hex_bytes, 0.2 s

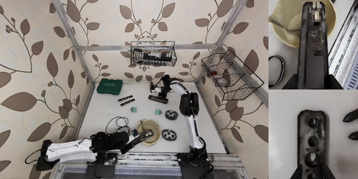R 202 841 649, -34 93 13, 32 -2 95, 31. L -49 754 220, 54 79 27, 45 0 -89, 49. Camera 887, -3 75 66, 100 4 0

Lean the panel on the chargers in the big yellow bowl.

800800800800800800AD18228018347FB7407FE95E
